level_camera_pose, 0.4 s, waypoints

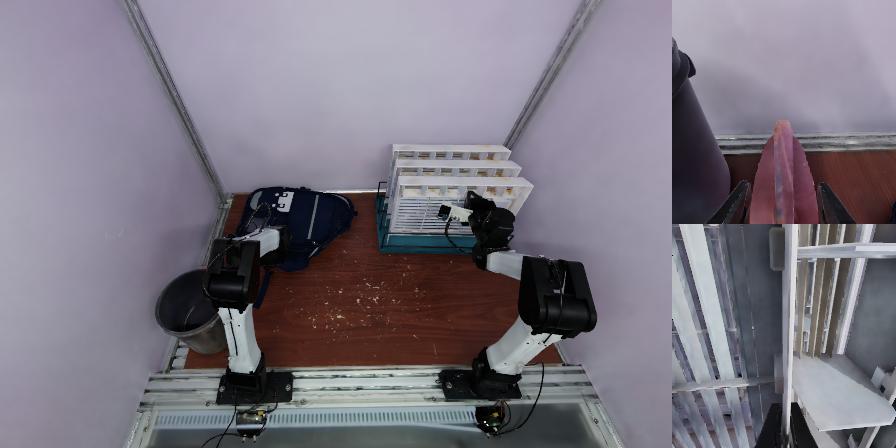R 430 628 626, 3 0 100, 0 -100 0, 3. L -357 743 450, -96 28 3, 3 0 100, 41. Camera 861, -1 78 63, 100 1 0
R608657407503500600500400500003 L411686362404528503503500600041

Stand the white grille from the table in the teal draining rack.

R607659407503502600500400502000 L411686362404528503503500600042
